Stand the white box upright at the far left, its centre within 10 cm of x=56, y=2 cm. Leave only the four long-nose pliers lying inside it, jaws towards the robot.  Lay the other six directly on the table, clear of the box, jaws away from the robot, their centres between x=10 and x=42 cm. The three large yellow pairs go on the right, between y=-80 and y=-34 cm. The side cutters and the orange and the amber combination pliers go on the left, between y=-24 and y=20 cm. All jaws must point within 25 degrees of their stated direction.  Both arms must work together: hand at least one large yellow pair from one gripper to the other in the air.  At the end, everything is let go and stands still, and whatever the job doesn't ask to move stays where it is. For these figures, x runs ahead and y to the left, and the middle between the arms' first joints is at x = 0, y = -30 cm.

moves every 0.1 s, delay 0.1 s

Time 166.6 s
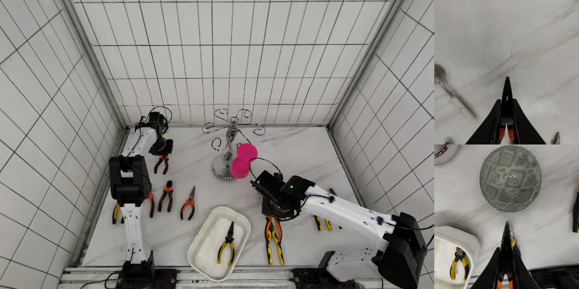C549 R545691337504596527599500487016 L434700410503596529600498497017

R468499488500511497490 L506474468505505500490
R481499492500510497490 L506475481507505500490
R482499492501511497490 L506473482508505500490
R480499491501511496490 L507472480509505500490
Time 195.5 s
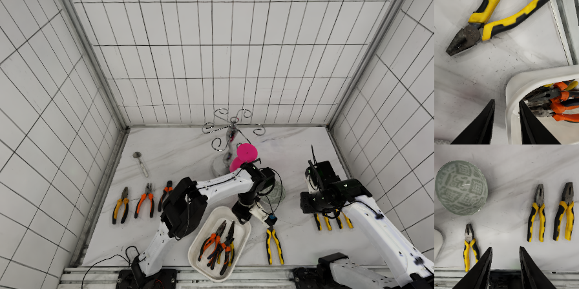C549 R578686340500595530600499502040 L522707335499598479444482419036

L501505494
L500505494
L499505494
L499505494
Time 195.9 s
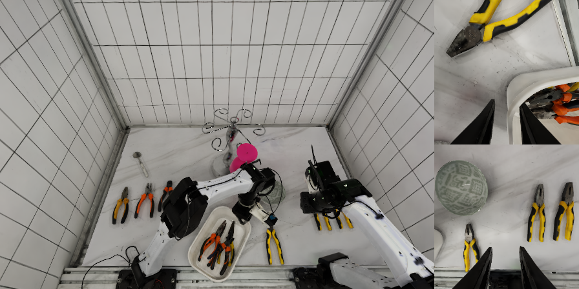C549 R578686340500595530600499502040 L522707335499598480444483419036

L499505494
L499503496
L499502498
hold
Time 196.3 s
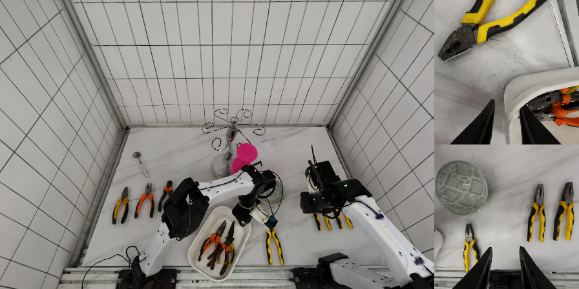C549 R578686340500595530600499502040 L522708333498598479443481420036

hold
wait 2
L500499500500499500464
L500499500500499500464
L500499500500499500485
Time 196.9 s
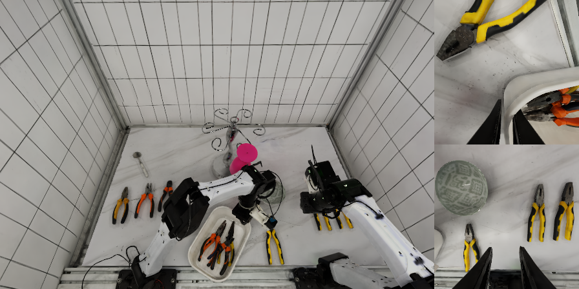C549 R578686340500595530600499502040 L522708333498598479443481420012

L501500500500498500491
L500500500500498501491
L500500500500498501491
L499489499
L497480499
L494471497500497501491
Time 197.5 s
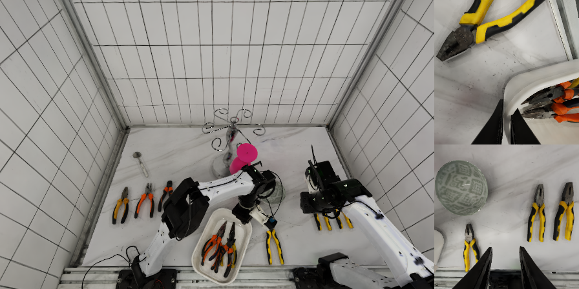C549 R578686340500595530600499502040 L522708333498598479443481420010

L490463494500496501491
L483457489499495501491
L477452484498494501491
L478452484498495501491
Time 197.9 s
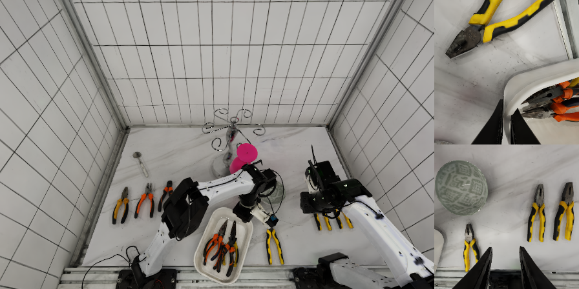C549 R578686340500595530600499502040 L523706334499598481445483418010

L478458483497497501491
L479467484496498503491
L480473484495499504491
L481474484495500503491
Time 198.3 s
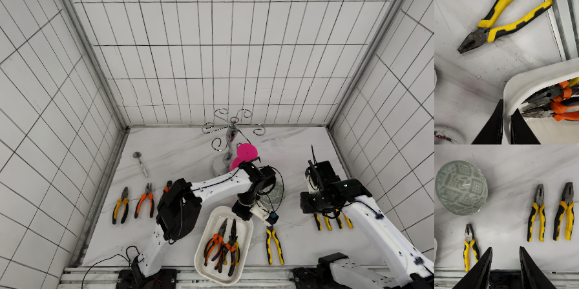C549 R578686340500595530600499502040 L522702334501599483448486416010

L481474484495500503491
L482475485495500503491
L484480486495500503491
L487488487495500504491
